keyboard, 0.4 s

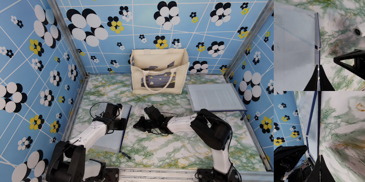R -42 852 386, -80 58 15, 57 81 -8, 0. L -113 831 391, 33 87 37, 94 -27 -19, 5. Camera 893, -3 79 61, 100 4 0

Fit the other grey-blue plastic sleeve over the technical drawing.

R> d32 r11 s27 i7 q5 l5 L> d30 f6 s4 i1 j3 x5
